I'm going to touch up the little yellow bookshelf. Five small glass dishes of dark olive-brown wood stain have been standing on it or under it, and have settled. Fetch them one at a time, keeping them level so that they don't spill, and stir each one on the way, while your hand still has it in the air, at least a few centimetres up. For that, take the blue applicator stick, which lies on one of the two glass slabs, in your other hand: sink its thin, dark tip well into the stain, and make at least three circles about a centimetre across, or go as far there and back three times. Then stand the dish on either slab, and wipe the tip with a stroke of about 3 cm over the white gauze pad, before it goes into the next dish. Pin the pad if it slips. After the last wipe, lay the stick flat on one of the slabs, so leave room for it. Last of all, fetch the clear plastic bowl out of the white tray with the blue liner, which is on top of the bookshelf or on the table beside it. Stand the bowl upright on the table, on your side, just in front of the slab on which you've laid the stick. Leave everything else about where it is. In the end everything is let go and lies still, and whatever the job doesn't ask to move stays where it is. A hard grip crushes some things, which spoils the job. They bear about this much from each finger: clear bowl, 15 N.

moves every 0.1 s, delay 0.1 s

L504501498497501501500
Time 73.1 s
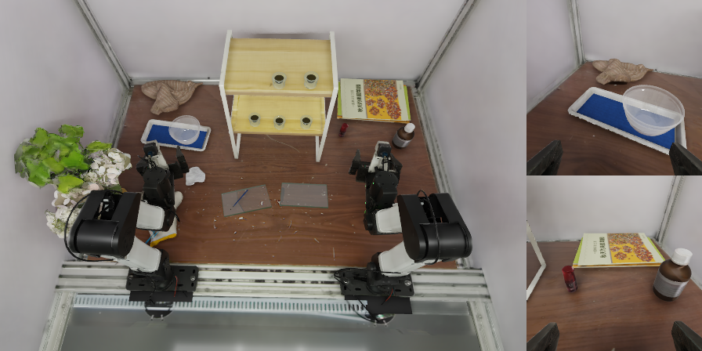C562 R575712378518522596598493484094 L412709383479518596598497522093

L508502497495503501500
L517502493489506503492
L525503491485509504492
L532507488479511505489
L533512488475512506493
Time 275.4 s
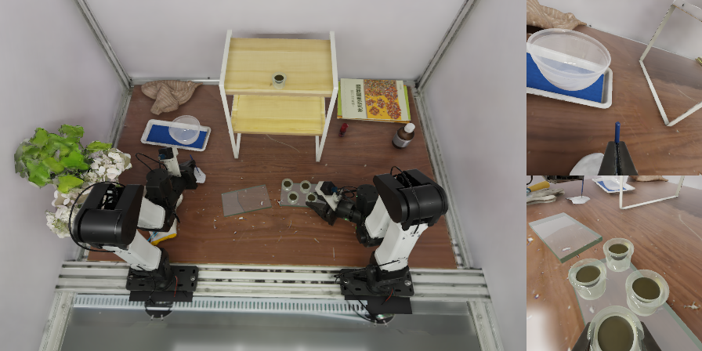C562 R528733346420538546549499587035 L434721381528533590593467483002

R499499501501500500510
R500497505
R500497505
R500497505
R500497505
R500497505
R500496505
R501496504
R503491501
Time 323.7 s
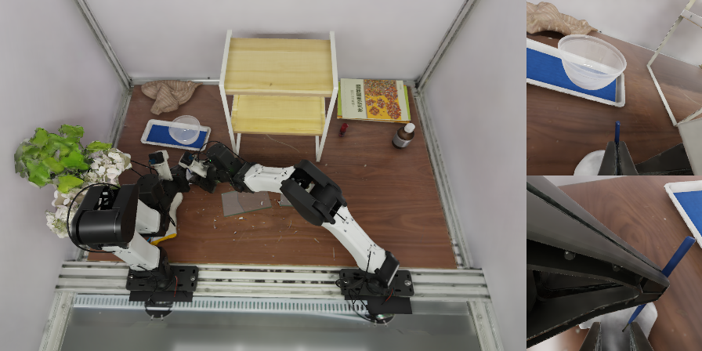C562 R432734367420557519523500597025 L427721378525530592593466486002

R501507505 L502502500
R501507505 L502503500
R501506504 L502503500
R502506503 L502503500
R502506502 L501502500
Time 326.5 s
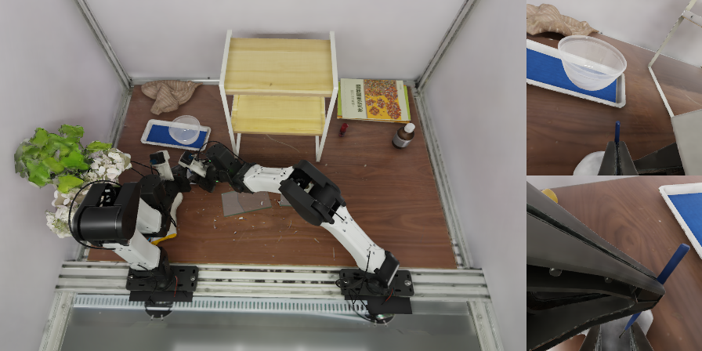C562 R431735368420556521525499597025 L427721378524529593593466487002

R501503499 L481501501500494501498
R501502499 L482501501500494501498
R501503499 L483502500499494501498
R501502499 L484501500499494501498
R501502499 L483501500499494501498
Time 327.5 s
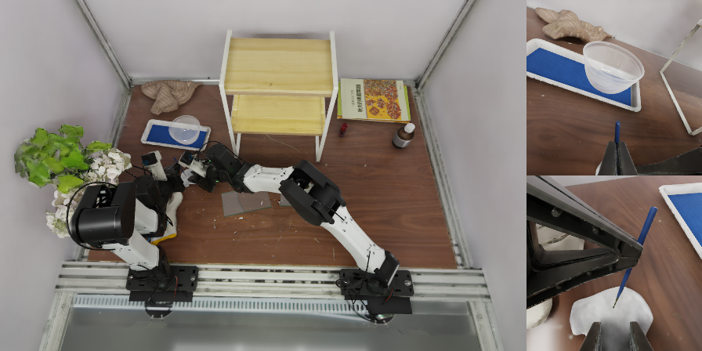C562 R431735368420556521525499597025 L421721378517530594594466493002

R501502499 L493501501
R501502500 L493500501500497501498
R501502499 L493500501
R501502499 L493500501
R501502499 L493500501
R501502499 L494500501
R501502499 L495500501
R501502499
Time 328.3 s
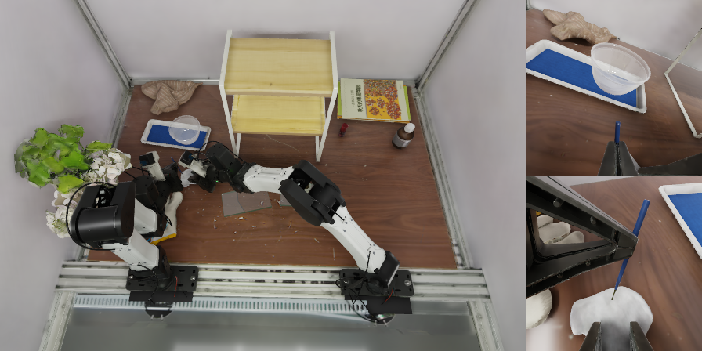C562 R431735368420556521525499597025 L419721378515530594594466496002

R501502499
R501502499 L502499501
R501502500 L502498501
R501502500 L502498501
R501502500 L502498501
R501502499 L502498501
R501502499 L502498501
R501502499 L502498501
R501502499 L502498501
R501502499 L501498501
R501502499 L501498501
R501502499
R501502499 L500498501
R501502499
R501502499 L500498501
R499499500501500501500 L501498501
R498495501502500502500 L501498501
R494486504504500506500
R491476507507500509500
R489463508509500512500
R487448510511500516500
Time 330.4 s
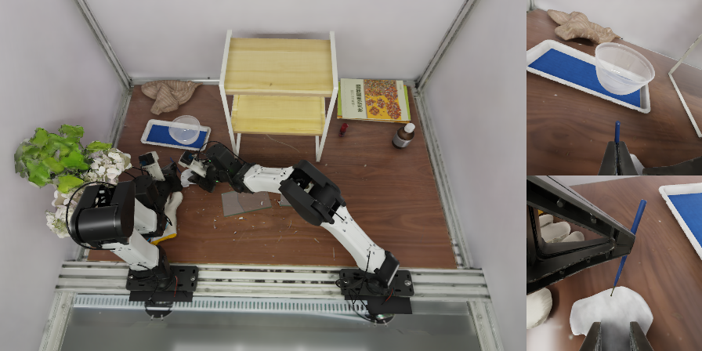C562 R431735368420555521525499597024 L418722378513531594594467497002

R487448510511500515500
R487434510512500517500
R487419509513500518500
R488420509513499518500
R487420508512499518500
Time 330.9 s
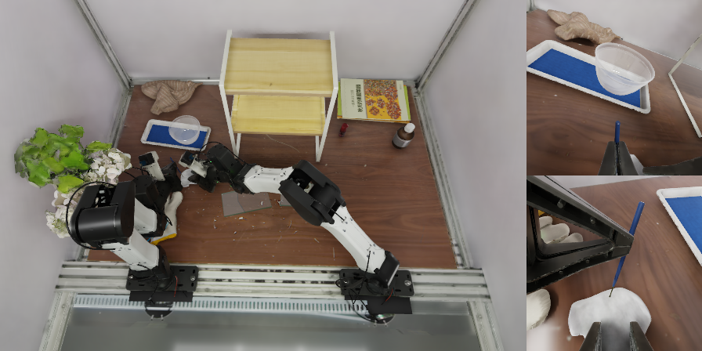C562 R432734369419554523526497597024 L418722379513531594594467497002

R486421508512499518500
R485421506512498518500
R485421507512498518500
R485421507512498518500
R486423507512498518500
R487429506511498517500
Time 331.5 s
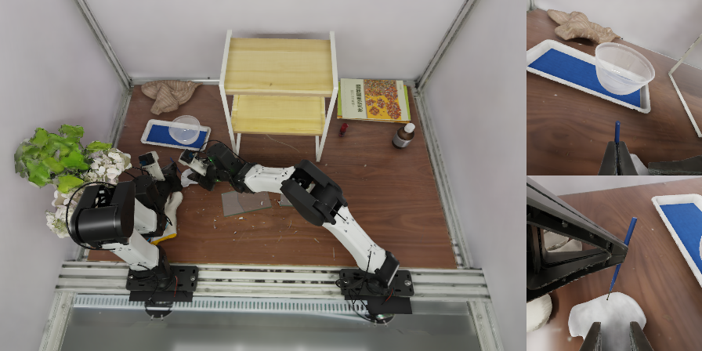C562 R431730369418552525527496596024 L418722379513531594594467497002

R495431504510498515500
R505437501507498511500
R507454500505498508500
R517461500504499506500
R526469500502500504500
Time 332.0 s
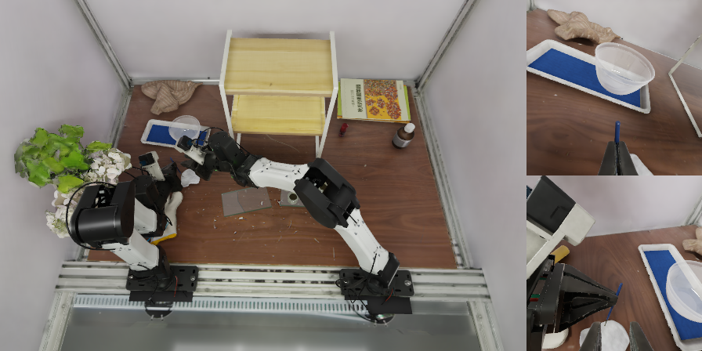C562 R432709370413540528527491596024 L418722379513531594594467497002

R528476498501499503500
R530473499502502504500
R533473498502504505500
R536477497502505504500
R537476500502508506500 L501499500
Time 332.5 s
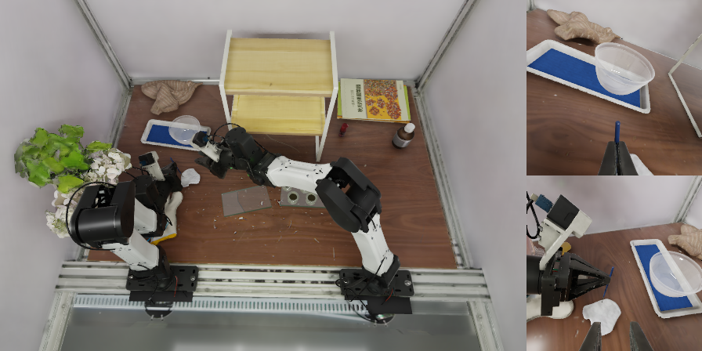C562 R445703368414542530529492595024 L418722379513531594594467497002

R539476504502512506500 L502500500
R541478504502514507500 L503500500501501500498
R528481506502512506500 L503500500
R528481507502512507500 L504500500
R531482508502513507500 L506501500500502500498
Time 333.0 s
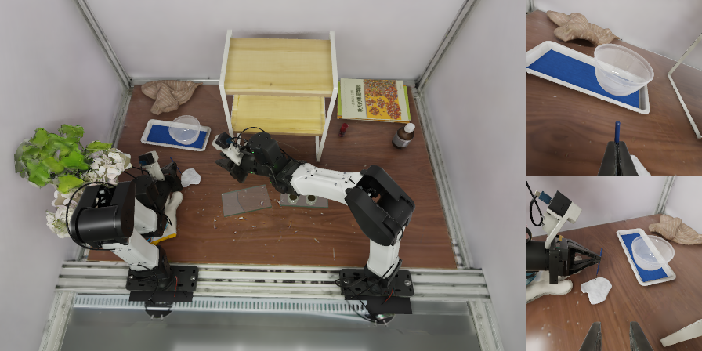C562 R461699365418542539540493591024 L418721379514530594594467497002

R541485505501515506500 L508502500
R531482507502513506500 L506502500
R530479507502513506500 L506502499500502500498
R532481507502514506500 L505502499
R541487505500516505500 L506502499500502500498
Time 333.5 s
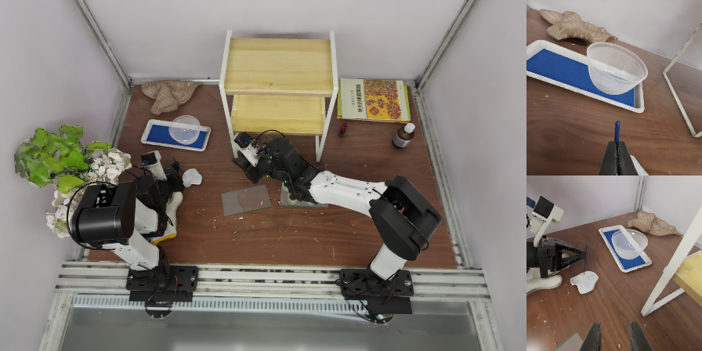C562 R474696364424541550552494585024 L420721379516530594594467495002

R532488506500513505500 L506502499
R532488506500513504500 L505502499499502500498
R535491505499514504500 L506503499
R544495503498516503500 L507503499499502500498
R534494504499513503500 L506503499
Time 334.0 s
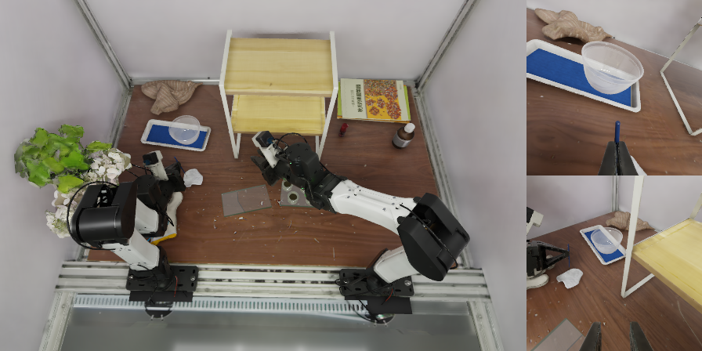C562 R488692363431539561565495576024 L422721379518530594594467493002

R534495505500513503500 L504503499
R536499506499513502500 L503503499
R545503506499515502500 L503503499
R533500506499512502500 L502503499
R532501507501512503500 L501503499
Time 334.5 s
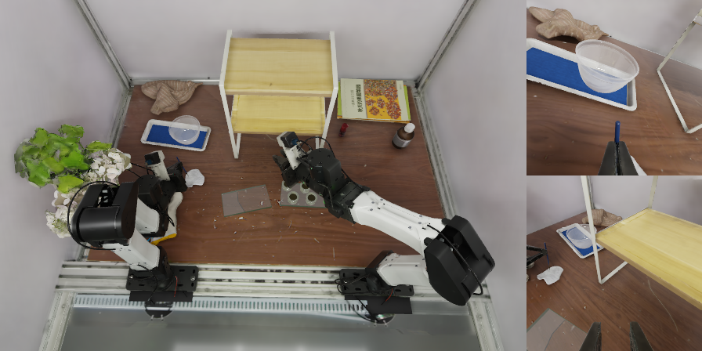C562 R503690363441539571576496565024 L423721379519530594594467491002

R534505508501512502500 L500503499
R544509510501514502500 L499502500
R533502509502511503500 L499502500
R531500509503511504500 L499502499
R533501509503511503500 L499502499
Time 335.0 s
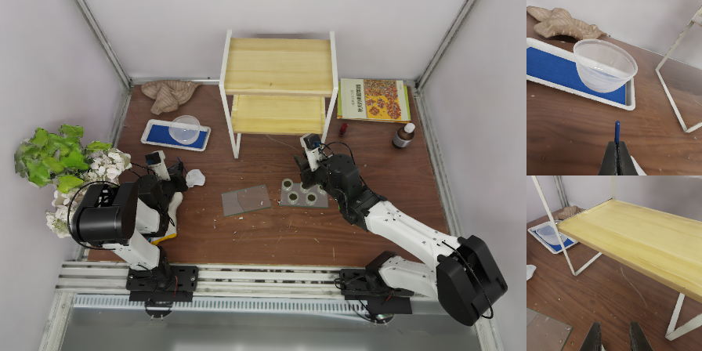C562 R517693364451539578584496554024 L424721379520530593594467491002

R542504511503513503500 L499502499
R531498510504511504500 L500502499
R530498509505510504500 L500502499
R532498510505510504500 L500502499
R541500511506512504500 L500502499
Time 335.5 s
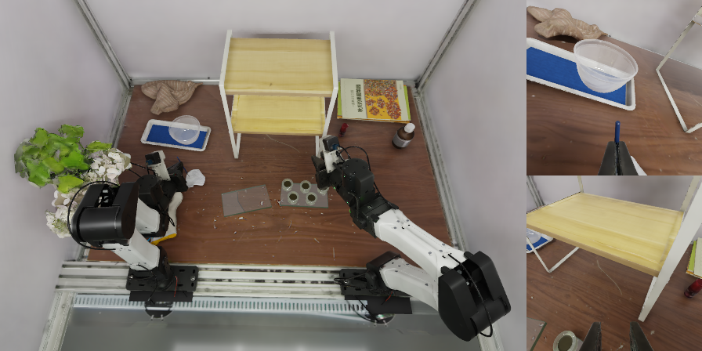C562 R531697365463539584591496542024 L424721379519530594594467491002

R530496509506509504500 L500502499
R527495508506508504500
R529495509506508503500
R538497510506510503500
R528496508506507503500
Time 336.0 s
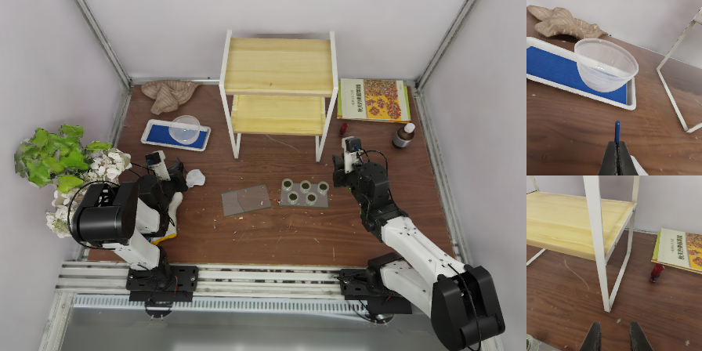C562 R546700368477537590597497526024 L424721379519530593594467492002

R523495507506505502500
R521494507507504502500
R523494507507505502500
R520494507507504502500
R514493507507503501500
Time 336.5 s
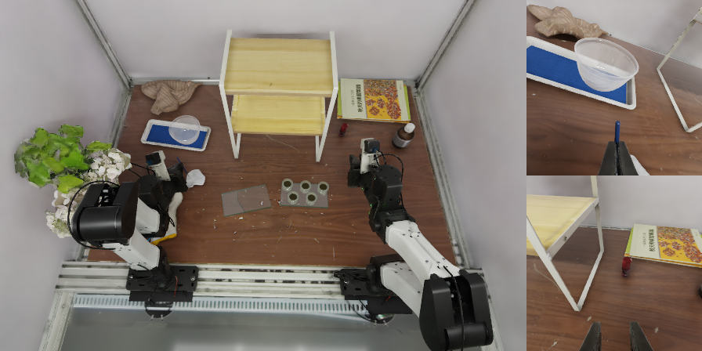C562 R559702369488536592599498514024 L424722378519530593594467492002

R509492507506501501500
R507494506505501501500
R507496506504501501500
R507497505504501501500
R507498505504501501500
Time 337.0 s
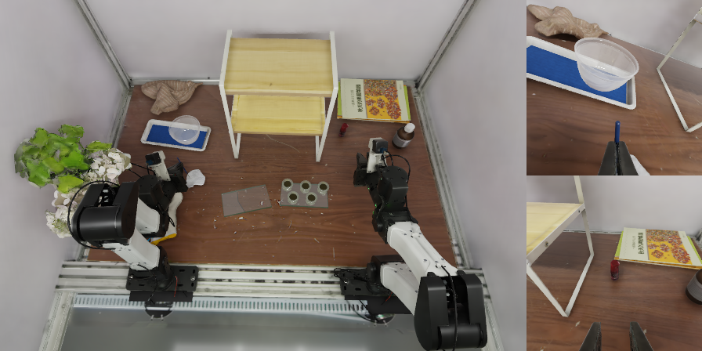C562 R563702370492533594600498510024 L424722378519530593594467492002

R507498505504501500500
R507497506504501500500
R504496505504500500500
R502496505504499501500
R499496504503499501500
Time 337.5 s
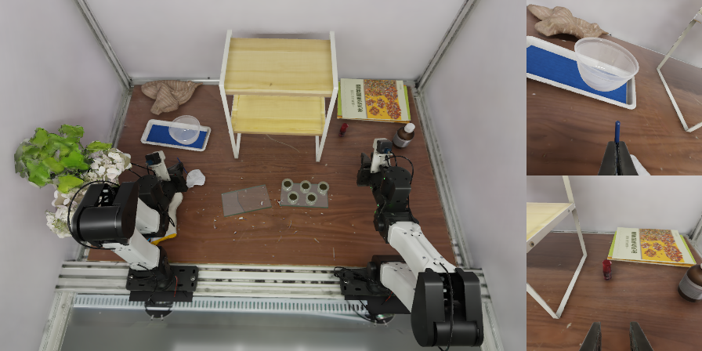C562 R566702370494533594600498507024 L424722378519530593594467492002

R499496504503499500500
R499496504503499500500
R499496504503499500500
R499496504
R499496503
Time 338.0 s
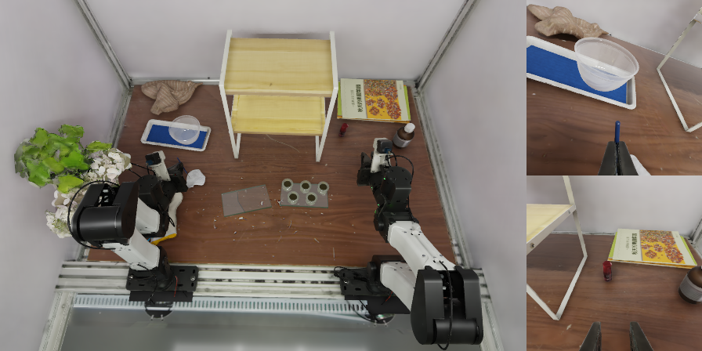C562 R566702371494532595600498507024 L424722378519530593594467492002

R500497501
R500498501
hold
hold
hold
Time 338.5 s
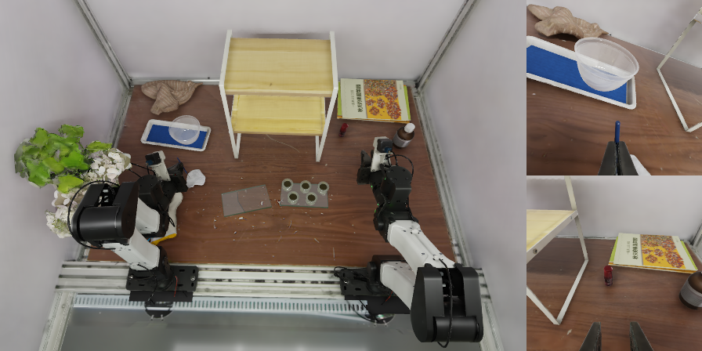C562 R566701372493530595600498508024 L424722378519530593594467492002

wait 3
L500498501501501500498
L500495502503501500498
L500487503505501500498
L501480504507501501498
L501468504507501501498
L502459504506502501498
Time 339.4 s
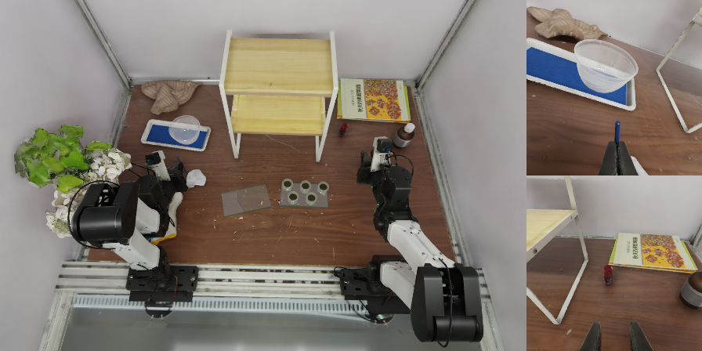C562 R566701372493530595600498508024 L424720379519529594594467491002

L508462501501504504498
L514473499495507506498
L521494493487510511498
L528509488481513514498
L530516485478515516498
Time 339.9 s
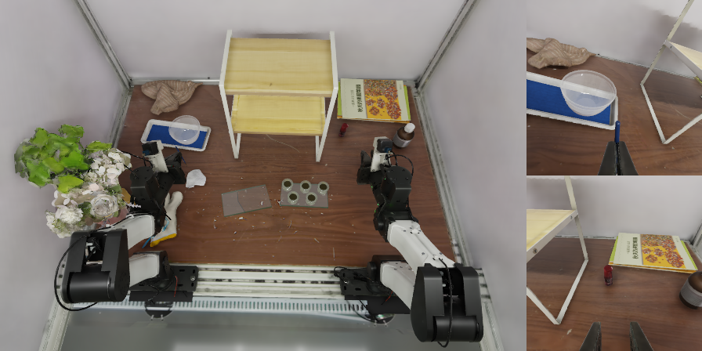C562 R566701372493530595600498508024 L428706378524527593595472484002

L529514484478515517498
L528512484480514518498
L528510483481514519498
L527508482482514519498
L524505483483514519498
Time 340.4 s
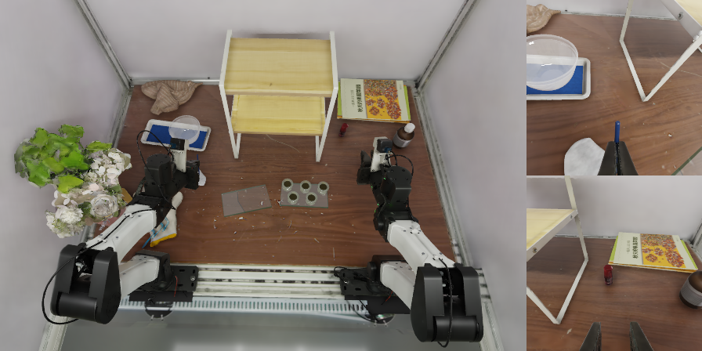C562 R566701372493530595600498508024 L442711373534554577594485469002

L523505483483514519498
L523507483482514519498
L524506482482514519498
L523505482483514519498
L522503482483514518498
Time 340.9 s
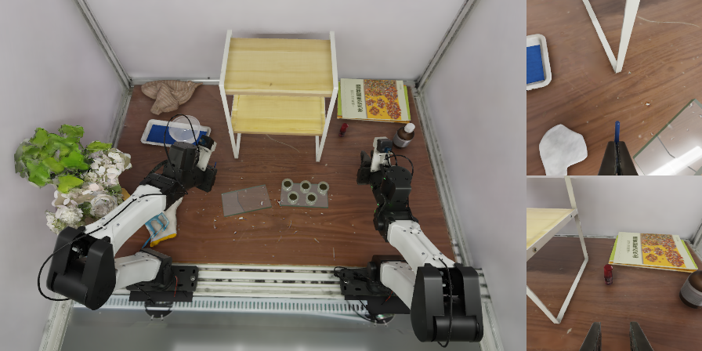C562 R566701372493530595600498508024 L456714368533578553587496451002

L521503482483514518498
L522502482483514518498
L522502481484515518498
L521501480484515518498
L520501479483515518498
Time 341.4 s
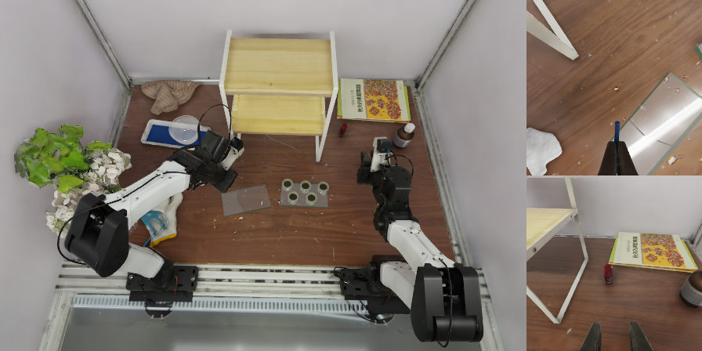C562 R566701372493530595600498508024 L468716363525591532577501436002

L520501479483515518498
L519501479482515518498
L516502479483514518498
L514503479484513517498
L506510481487510514498
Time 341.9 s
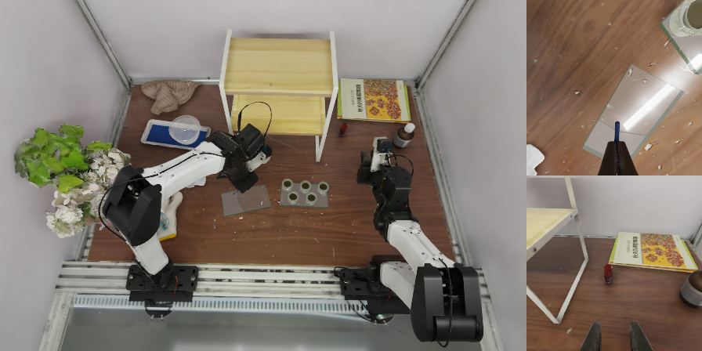C562 R566701372493530595600498508024 L480719358511599510563501423002

L501515484490508511498
L495520488493505508498
L495519493496503505498
L496517495498502503498
L497516496499502502498
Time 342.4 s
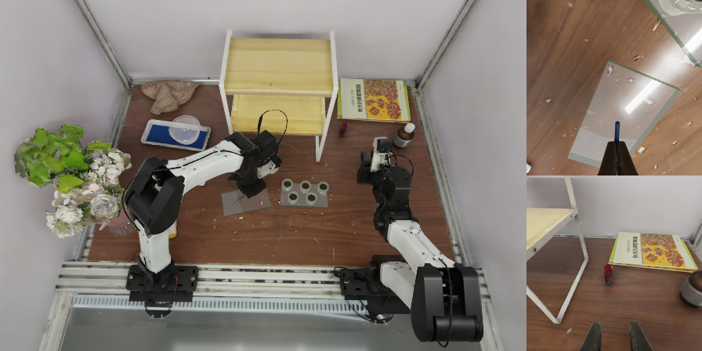C562 R566701372493530595600498508024 L482727354502600500558499419002

L498514498
L498512498
L498510498
L498510497
L497510497
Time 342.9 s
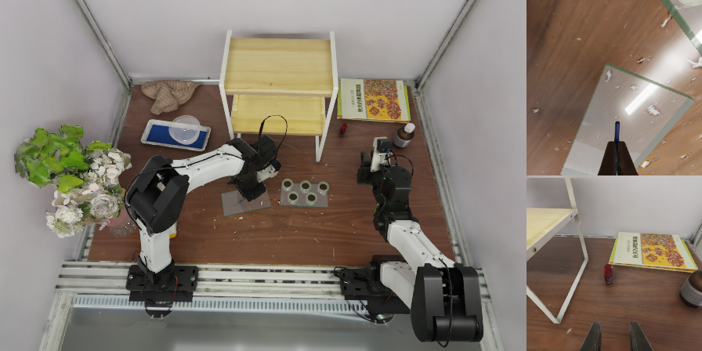C562 R566701372493530595600498508024 L482731355502600501558499418002

L497508497499502502498
L497506496499502503498
L497505497499502502498
L496504496498501503498
L496503495498501503498
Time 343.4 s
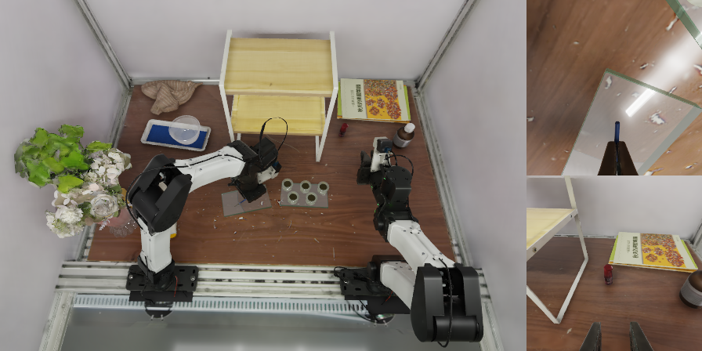C562 R566701372493530595600498508024 L483734355502600501558500418002

L496502495498501503498
L496501496498501502498
L496501496498501502498
L496501496498501502498
L496501496498501502498
L496500496498501502498
L496500496
L497500497
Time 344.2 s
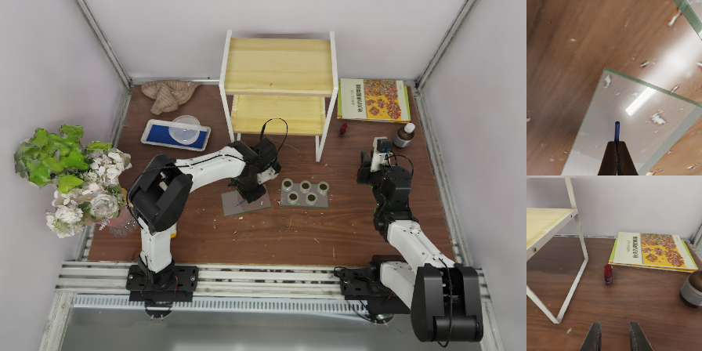C562 R566701372493530595600498508024 L482734355502600501557500418002

L498500497
L498500497
L498500498
L498500498
L499500498
hold
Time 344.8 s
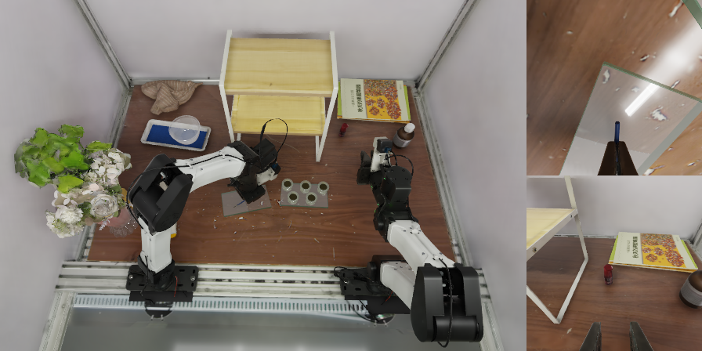C562 R566701372493530595600498508024 L482734354500600500557499418002

hold
L501500500500500500518
L501500500500500500518
L501500501501500500514
L503498503
L503498504
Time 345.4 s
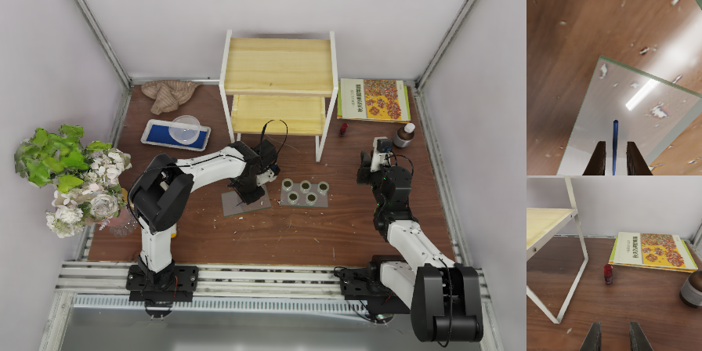C562 R566701372493530595600498508024 L481735353499600498557499418018

L503499504
L503499504
L503499504
L502497503
L502496502
L501487501
L501478501
L499466502501499498500
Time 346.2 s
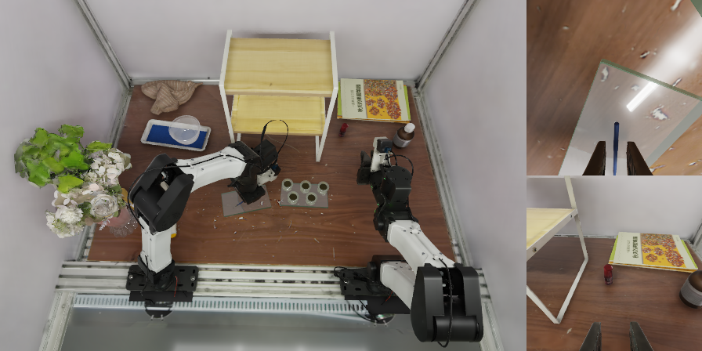C562 R566701372493530595600498508024 L481734353499600499556500417018

L497457503503498497500
L486456505506494494500
L476459507509490492500
L465466510513486490500
L459475512514483489500
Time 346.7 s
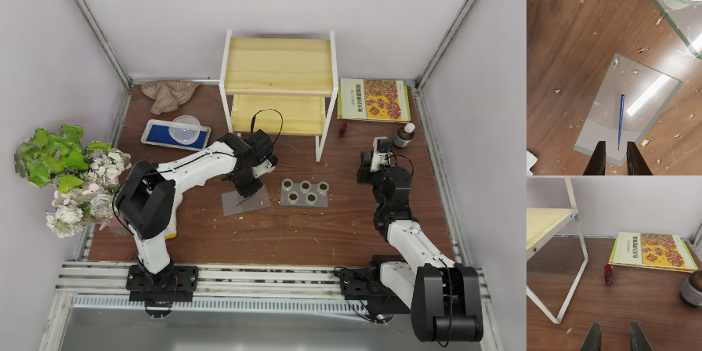C562 R566701372493530595600498508024 L479722355505600505560502420018

L460479516516482487505
L463479520518482485505
L465478523520482484500
L466477523520482484500
L468476523520482484500
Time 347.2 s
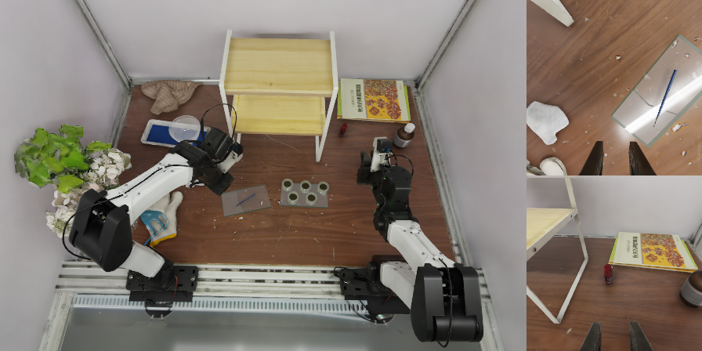C562 R566701372493530595600498508024 L458714359515595527578505438022

L468476523520482484500
L469477523520483484505
L469478525521484484505
L470482530521485486500
L471486535522485488500
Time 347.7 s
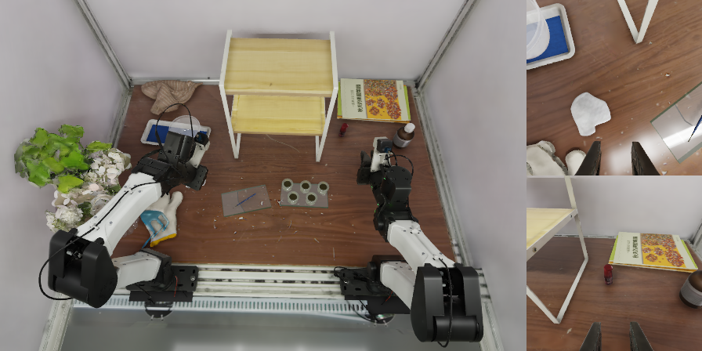C562 R566701372493530595600498508024 L443709365518586548591505458027

L480488531518489491500
L481489533519490492500
L478488537521489493500
L478490536520489494500
L475491538520488495500
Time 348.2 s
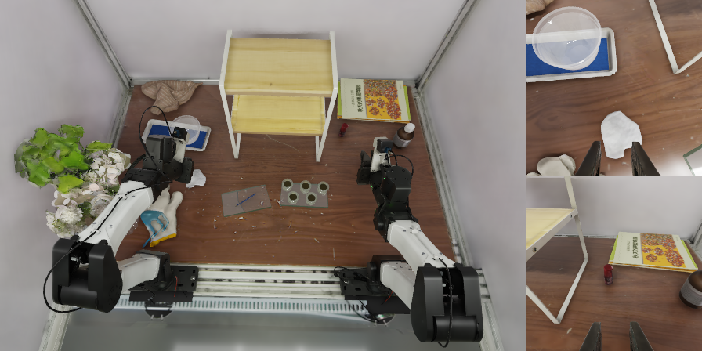C562 R566701372493530595600498508024 L431710375513574566597504477027

L473490541521488495500
L473489539520488496500
L473488537520488496500
L476485534520489497500
L476485531519489497500
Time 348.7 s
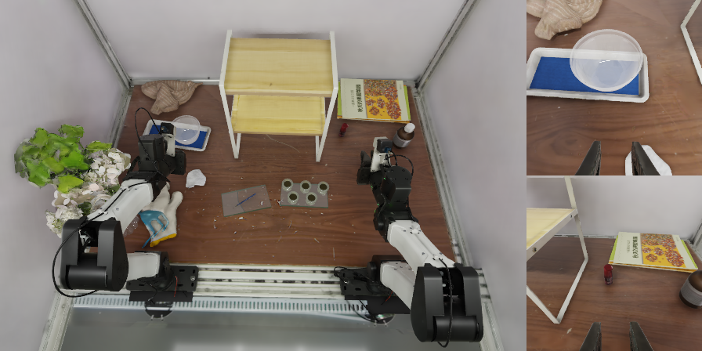C562 R566701372493530595600498508024 L422713386506564577600502491027

L479485527517490498500
L483484522515492498500
L485485518514493499500
L485486515512494499500
L486489514511494499500
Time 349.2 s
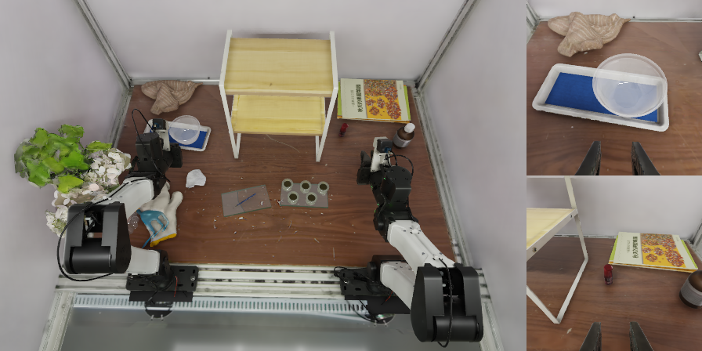C562 R566701372493530595600498508024 L418712392501556583600501498027

L486489513510495499500
L487490512510495499500
L487490511509495499500
L488490510509495499500
L490490508508496499500
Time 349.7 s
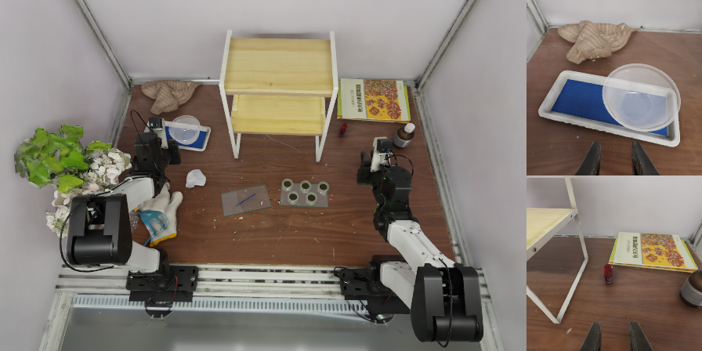C562 R566701372493530595600498508024 L415712395497552585600501503027

L491489506507497499500
L493489504506497499500
L493490503506498500500
L494490503506498500500
L494491503506498500500
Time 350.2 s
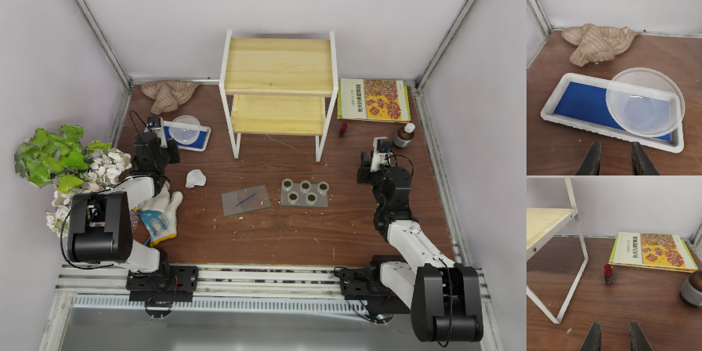C562 R566701372493530595600498508024 L414712396496550586600500504027

L495492503505498500500
L497493503504499500500
L498495502
L499498500
hold
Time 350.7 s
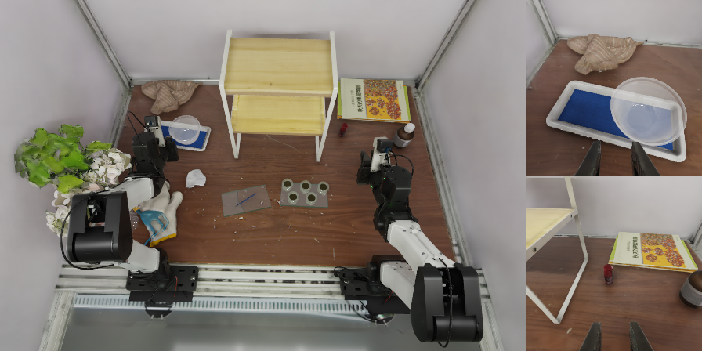C562 R566701372493530595600498508024 L413710397495546589600500506027

hold
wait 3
L500501506
L499501513
L498503527
L496502540
